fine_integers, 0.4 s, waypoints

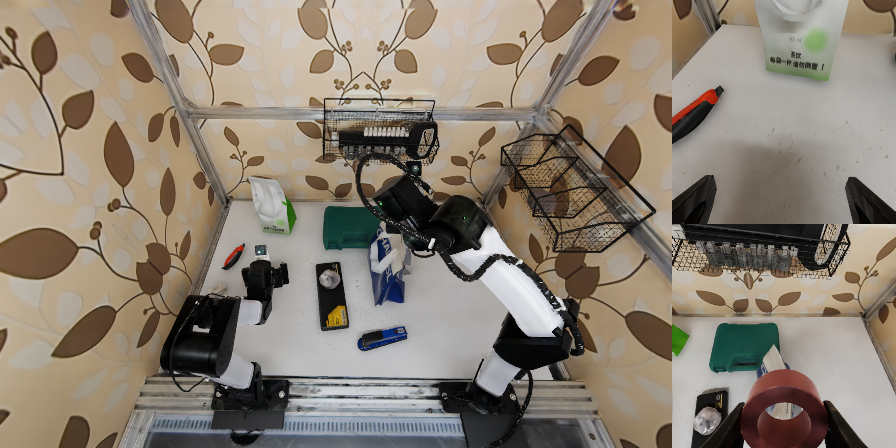R 326 -87 409, 83 -11 -55, -8 -99 8, 52. L 367 311 73, 85 14 -51, 16 -99 -2, 94. Camera -117 71 888, 64 1 -77, 1 -100 -1
32564,-8696,40919,26751,-465,14358,5177,36705,31143,7315,-26431,-1965,-15100,9380

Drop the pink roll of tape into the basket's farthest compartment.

40917,-23537,47473,24157,-2609,16995,1138,36714,31148,7331,-26425,-1966,-15107,9380
